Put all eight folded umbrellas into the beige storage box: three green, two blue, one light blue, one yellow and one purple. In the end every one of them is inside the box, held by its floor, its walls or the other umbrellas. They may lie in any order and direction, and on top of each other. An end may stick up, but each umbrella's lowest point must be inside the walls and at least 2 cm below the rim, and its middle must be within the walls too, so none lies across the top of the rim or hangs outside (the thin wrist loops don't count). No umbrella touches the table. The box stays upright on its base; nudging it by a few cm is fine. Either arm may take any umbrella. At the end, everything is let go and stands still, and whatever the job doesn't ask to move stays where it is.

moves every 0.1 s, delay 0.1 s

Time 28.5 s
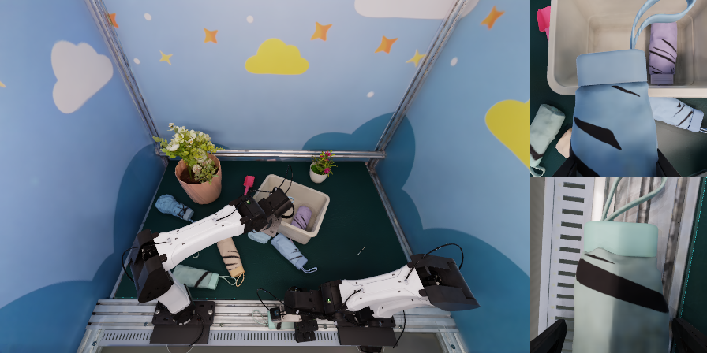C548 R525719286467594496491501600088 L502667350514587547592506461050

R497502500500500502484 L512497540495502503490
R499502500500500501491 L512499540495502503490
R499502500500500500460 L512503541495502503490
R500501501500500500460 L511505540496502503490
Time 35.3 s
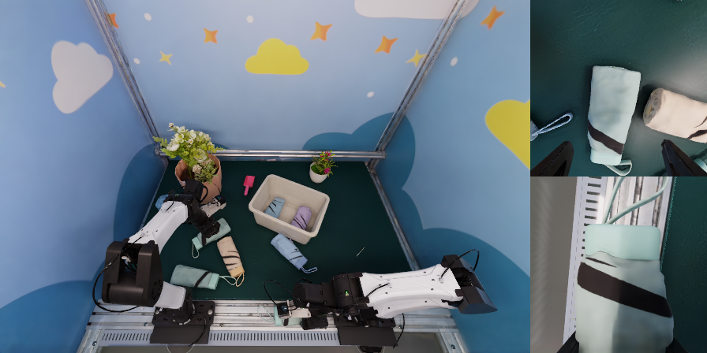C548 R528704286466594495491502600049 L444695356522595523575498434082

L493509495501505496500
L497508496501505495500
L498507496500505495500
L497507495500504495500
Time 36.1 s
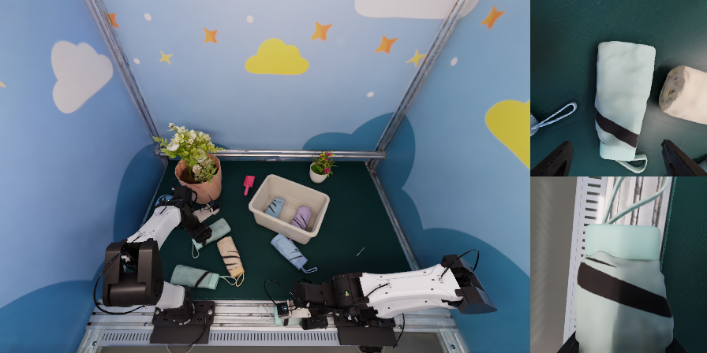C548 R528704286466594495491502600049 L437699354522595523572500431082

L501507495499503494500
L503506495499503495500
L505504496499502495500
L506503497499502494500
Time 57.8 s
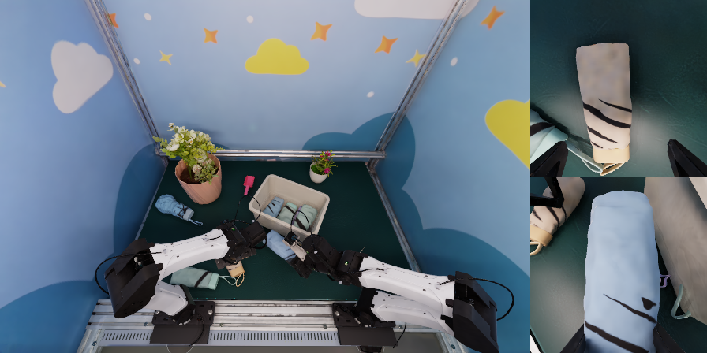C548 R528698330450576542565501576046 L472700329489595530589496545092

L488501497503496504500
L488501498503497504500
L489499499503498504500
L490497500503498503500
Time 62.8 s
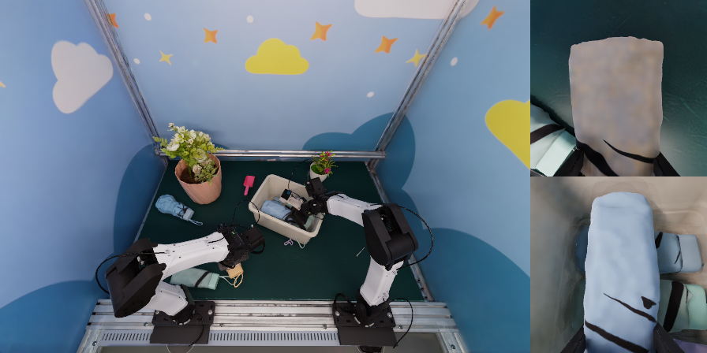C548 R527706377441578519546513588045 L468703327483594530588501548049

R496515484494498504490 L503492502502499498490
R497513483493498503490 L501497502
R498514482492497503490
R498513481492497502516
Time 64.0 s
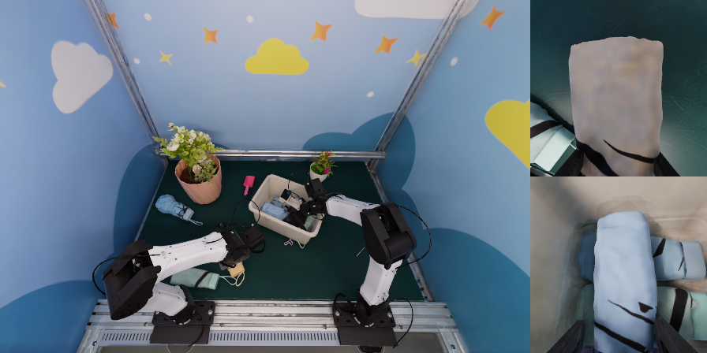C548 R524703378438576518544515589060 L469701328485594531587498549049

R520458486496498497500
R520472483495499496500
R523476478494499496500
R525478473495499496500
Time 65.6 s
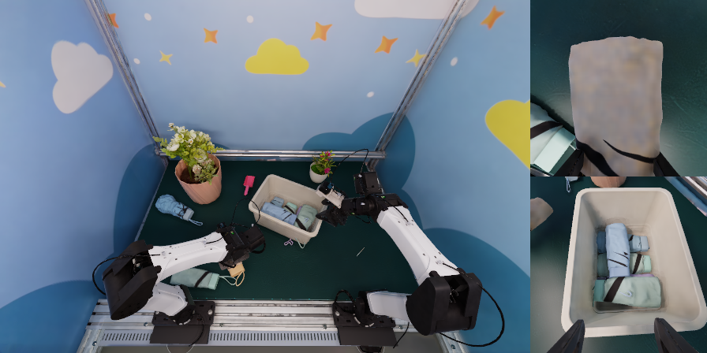C548 R555669360439570537552500586060 L469701328485594531587498549049

R520534459496501504500
R514537465496500504500
R506531474496499503500
R502528481497499503500
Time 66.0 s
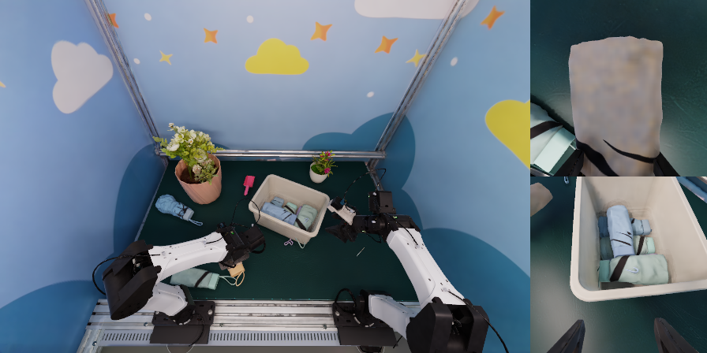C548 R561678351439568540555501583060 L469701328485594531587498549049

R500525486499499503500
R500527486498500503500
R500524487498500503500
R499518489497499503500
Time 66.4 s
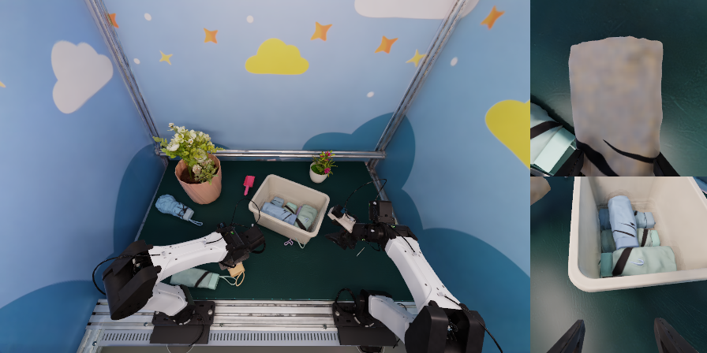C548 R562684349438566542556500583060 L469701328485594531587498549049

R499516489497499503500
R498516489496499503500
R498519487496499502500
R498519487495500502500
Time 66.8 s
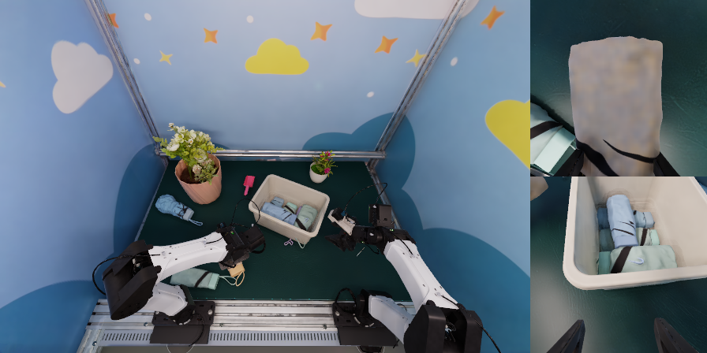C548 R562686350437565543556499583060 L469701328485594531587498549049

R498518487496500502500
R499517487495500502500
R499514488495500502500
R499512488495500502500
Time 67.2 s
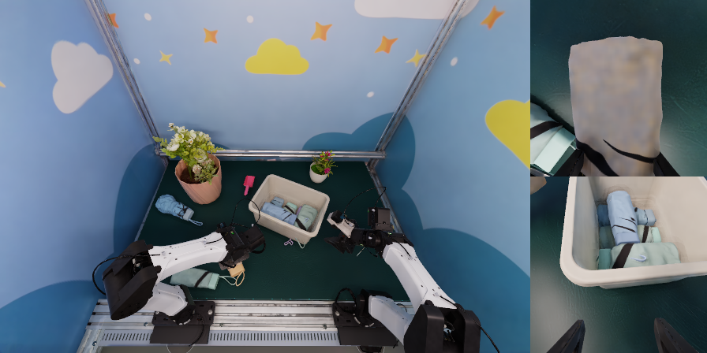C548 R562688349437564544556498583060 L469701328485594531587498549049

R498511488494500502500
R498511487494500502500
R498511487493500502500
R498511486493500502500
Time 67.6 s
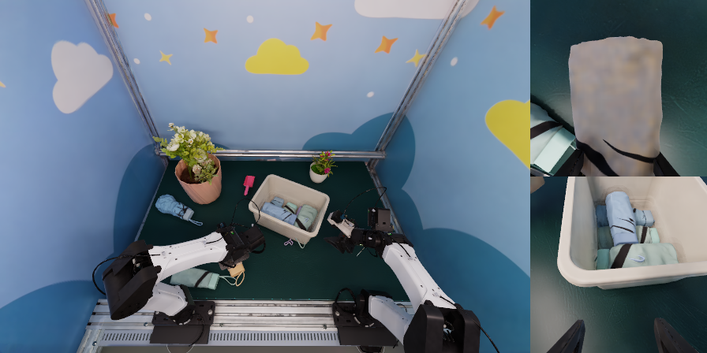C548 R562688349437564545556497583060 L469701328485594531587498549049

R498510488493500502500
R499507490495500502500
R499504494496500501500
R499502496
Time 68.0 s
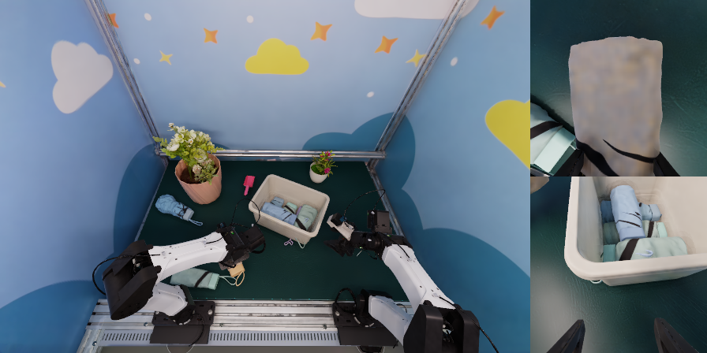C548 R562691347436565542556501583060 L469701328485594531587498549049

hold
hold
hold
hold
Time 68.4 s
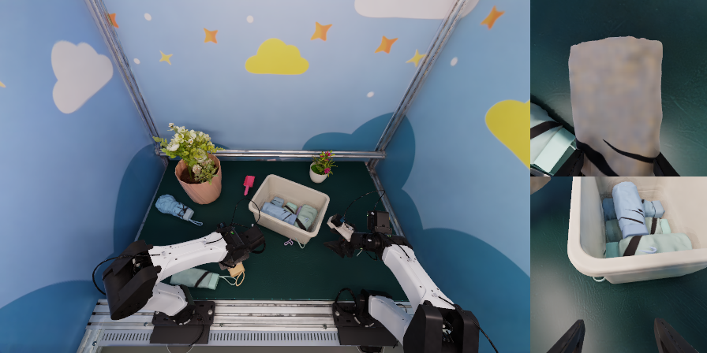C548 R562691346436565541556504583060 L469701328485594531587498549049

hold
hold
R501499502
R501499502
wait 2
L504492502501506501490
L507485505502511501490
L512474509503518501490
L517464513504523501490
L520459515505527501490
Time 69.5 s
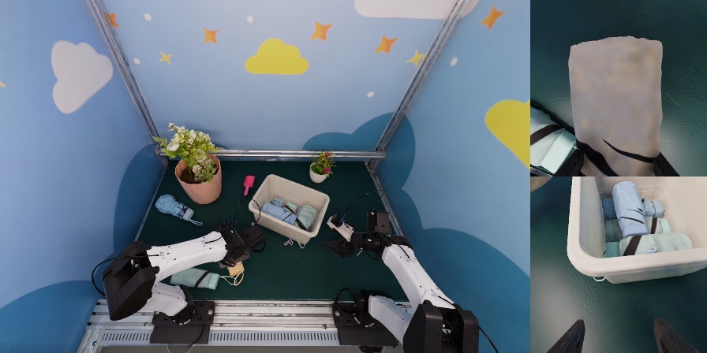C548 R562692346436566540556504583060 L470698329487593533592499540049

R500498501 L519459515505528502490
R500498501 L518461513504529503490
L518462513504530503490
L520462514504530503490
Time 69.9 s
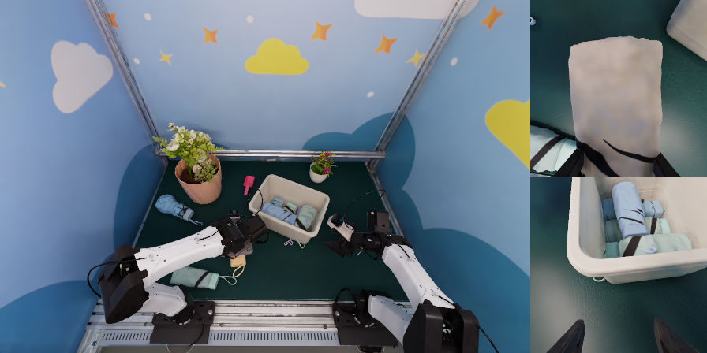C548 R562691346436565541556504583060 L476686333496592540599500511049

L521462516504530502490
L523464518503530501490
L525467519502530501490
L528473520501531501490
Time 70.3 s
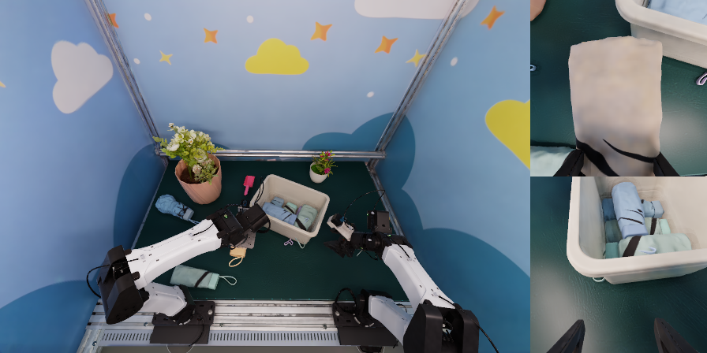C548 R562691346436565541556504583060 L480675338504590543599504484049

L531478522500531502490
L533481524500531501490
L534482525500531501490
L535484527500532500490
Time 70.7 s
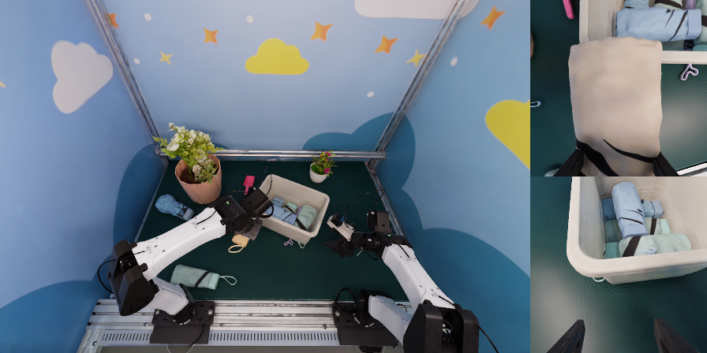C548 R562691346436565541556503583060 L485671344509591541592509461049

L536485528501532500490
L537487528501532499490
L537488528501532499490
L538489528500532498490
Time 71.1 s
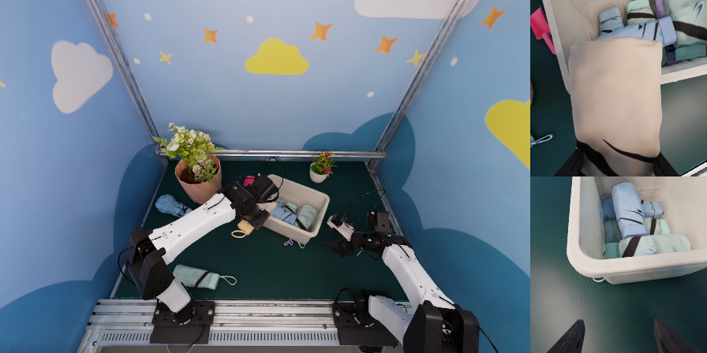C548 R562691346436565541556503583060 L493669354515592536574513434049

L537490529500532498490
L537492528501532498490
L536494527501532498490
L536496526501533497490
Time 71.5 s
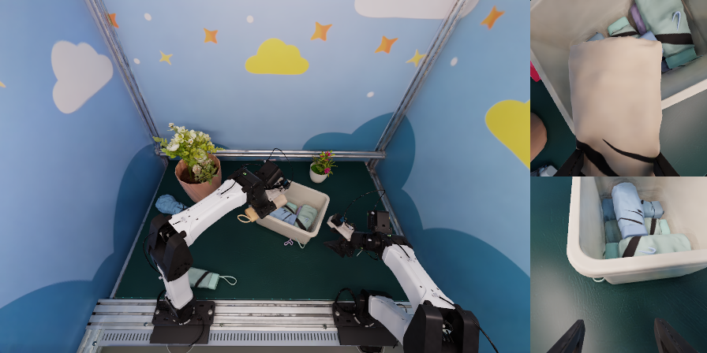C548 R562691346436565541556503583060 L501668364520593530553515417049

L536497526501533496490
L534502525501532496490
L534505523500532496490
L533512521500532495490
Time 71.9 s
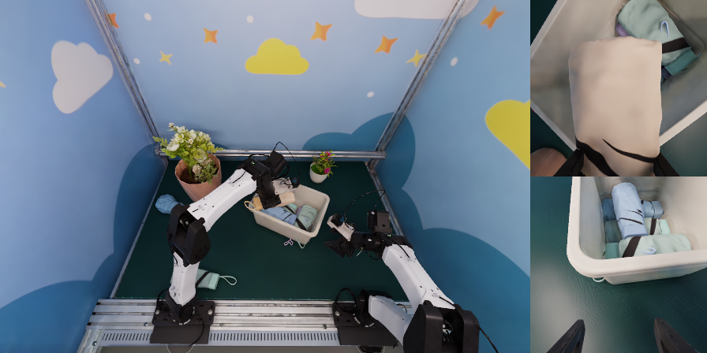C548 R562691346436565541556503583060 L508671373525594523527516405049

L533516520500533494490
L530523518499533493490
L530525518499532492490
L529527518500531491490
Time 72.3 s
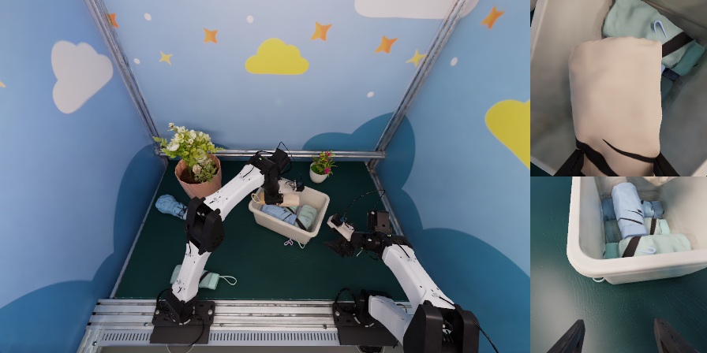C548 R562691346436565541556503583060 L513680380528595514499515401049

L527528517500530491490
L524529517500527490490
L521529518499525490490
L517530517499521490490
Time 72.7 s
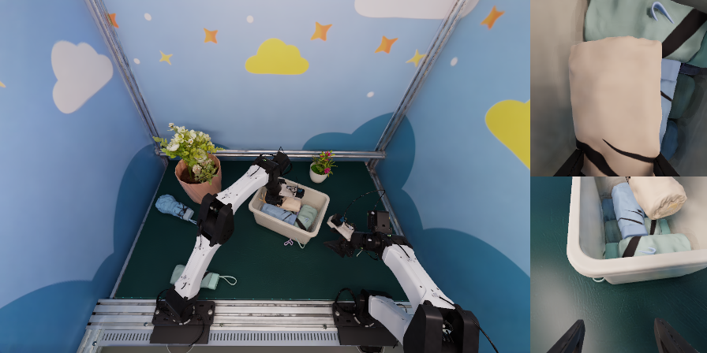C548 R562691346436565541556503583060 L516691385530595506477514404049

L515530518498517490490
L512528511497513490490
L512526508497510491490
L510525500495507493490
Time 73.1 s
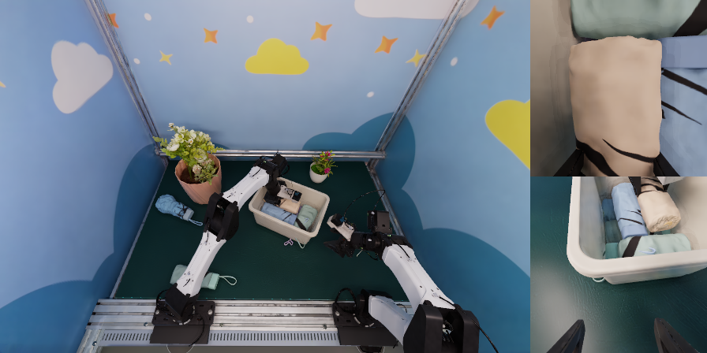C548 R562691346436565541556503583060 L517700392532595503465515408049

L510523495493505494490
L509521493493504494490
L508517493493503494490
L507515493493502494490
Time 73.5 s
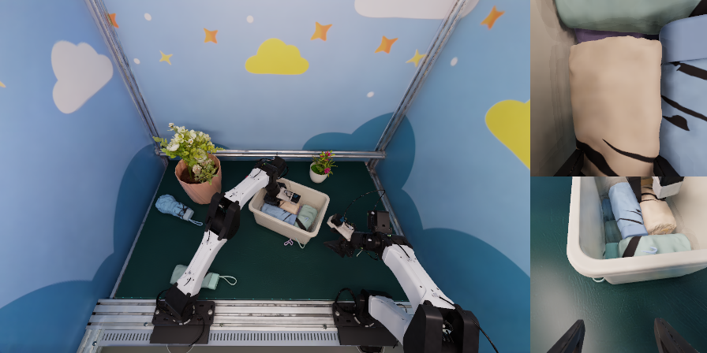C548 R562691346436565541556503583060 L517705393533594502461515409049

L506514493493502494490
L507513493493501494516
L507511493494501495516
L507509492494501496515
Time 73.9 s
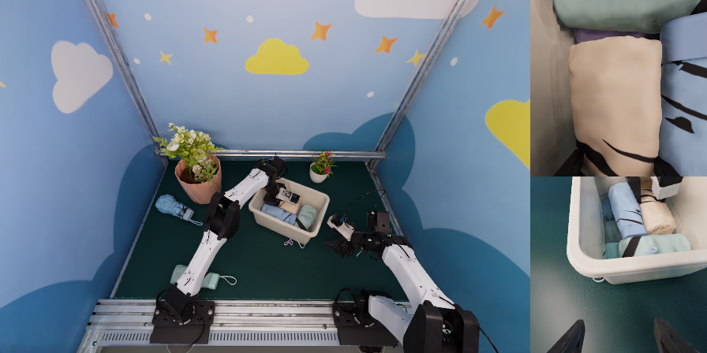C548 R562691346436565541556503583060 L517706394535594501461516409056

L507508490493501496500
L508496490494501495500
L509486490495500495500
L509472488496499493500
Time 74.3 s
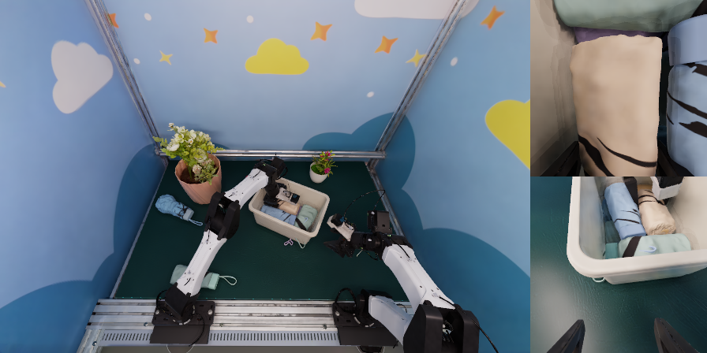C548 R562691346436565541556503583060 L517706393534594501461515409064

L509461487497498492500
L502448482497497492509
L496434478497496492509
L485427474496495492506
